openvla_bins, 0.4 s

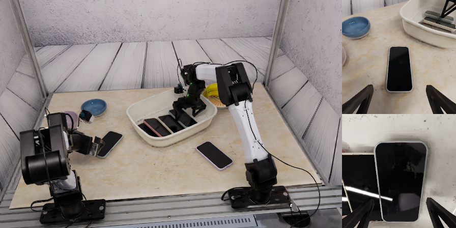R 67 8 1358, -22 75 62, 83 -19 52, 87. L -300 102 1155, 36 2 93, 90 24 -36, 86. Camera 865, -1 -80 -60

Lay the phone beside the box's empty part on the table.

128 135 130 123 129 127 255 128 128 128 128 128 128 255
